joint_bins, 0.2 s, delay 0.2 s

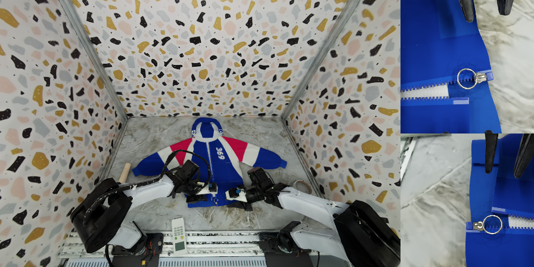R joints 28 75 23 -12 -48 -53, 144 -84 57, -8 79 -61, 100 9 -1, 27. L joints -43 89 41 -18 32 45, 173 25 57, -8 -64 -76, -99 10 2, 23. Camera -62 59 790, 65 -1 -76, -1 -100 1

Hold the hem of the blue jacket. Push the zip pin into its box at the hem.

129 131 125 136 129 130 72 128 131 126 134 128 128 60
